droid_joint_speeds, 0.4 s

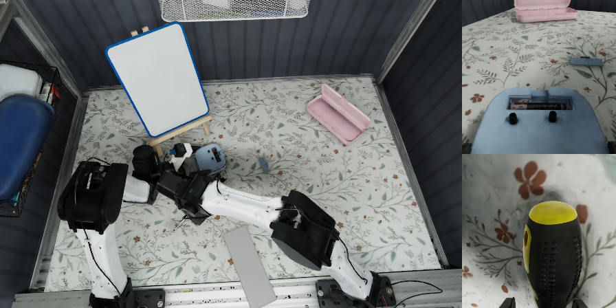R joints 60 133 105 -47 3 105, 253 133 18, 16 20 -97, -69 -68 -26, 37. L joints -8 127 47 57 60 20, 404 101 37, 34 -92 -18, -94 -35 1, 88. Camera 19 10 836, 45 0 -89, -5 -100 -2

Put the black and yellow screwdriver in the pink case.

[0.00, 0.00, 0.01, -0.01, 0.00, 0.01, 1.00, 0.00, 0.00, 0.00, 0.00, 0.00, 0.00, 0.12]
